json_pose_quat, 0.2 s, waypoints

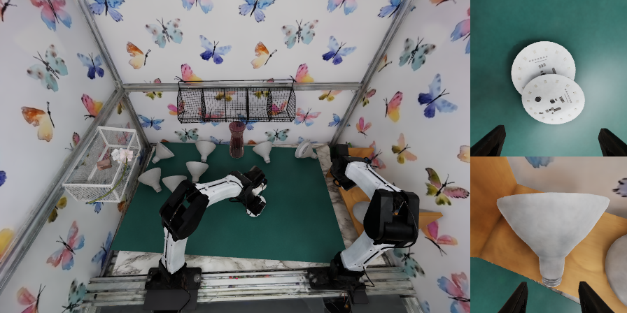R 361 -433 147, 23 -60 -77, -93 -37 0, 52. L 283 0 68, 12 -28 -95, -71 -69 11, 92. Camera -149 81 885, 66 0 -75, 0 -100 1
{"right": {"position": [0.361, -0.433, 0.147], "rotation": [0.193, 0.777, -0.529, 0.281], "gripper": 0.052}, "left": {"position": [0.283, 0.000, 0.068], "rotation": [0.106, 0.913, -0.378, 0.112], "gripper": 0.092}}

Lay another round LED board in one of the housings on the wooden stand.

{"right": {"position": [0.364, -0.441, 0.130], "rotation": [0.192, 0.778, -0.528, 0.280]}, "left": {"position": [0.286, -0.004, 0.054], "rotation": [0.109, 0.912, -0.378, 0.114]}}
